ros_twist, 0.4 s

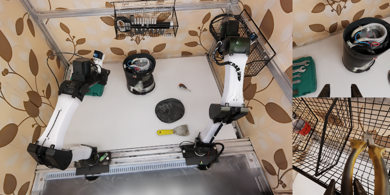R 344 -446 389, 42 -58 -70, -89 -39 -23, 24. L 355 173 337, 76 -35 -54, -42 -91 0, 27. Camera -190 -1 956, 52 -2 -86, -8 -100 -2

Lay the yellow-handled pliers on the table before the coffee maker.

right_twist: {linear: {x: 0.001, y: -0.002, z: -0.001}, angular: {x: 0.00, y: 0.00, z: 0.00}}
right_gripper: {position: 0.000}
left_twist: {linear: {x: 0.000, y: 0.000, z: 0.000}, angular: {x: 0.00, y: 0.00, z: 0.00}}
left_gripper: {position: 0.027}
